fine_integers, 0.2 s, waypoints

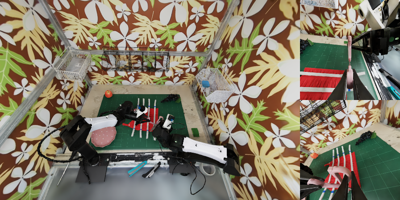R 216 -168 185, 93 0 -36, -14 -91 -38, 9. L 226 -73 177, -12 -95 -28, -98 7 18, 9. Camera -119 -60 880, 60 -3 -80, -2 -100 2
21635,-16760,18542,-23531,4976,-16211,862,22598,-7331,17719,14202,-13312,8581,914

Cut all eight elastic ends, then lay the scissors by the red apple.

21580,-16758,18239,-23557,4918,-16216,0,22564,-7338,17612,14323,-13396,8382,0
